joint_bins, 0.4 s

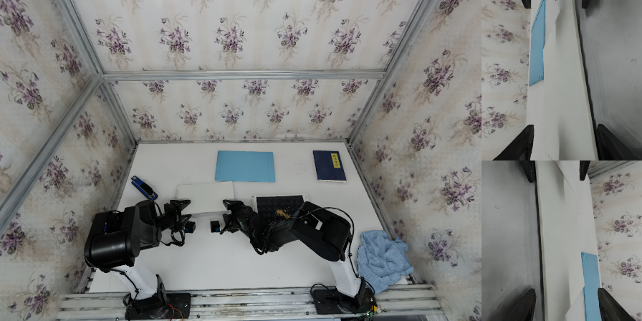R joints 54 121 51 47 13 -63, 327 93 44, 71 60 -37, 49 -5 87, 60. L joints 12 100 21 40 49 102, 334 244 36, 66 -63 -40, -49 3 -87, 59. Camera -129 56 882, 65 -3 -76, -3 -100 2

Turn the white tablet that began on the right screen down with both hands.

139 111 120 98 129 153 171 133 95 121 64 127 140 168
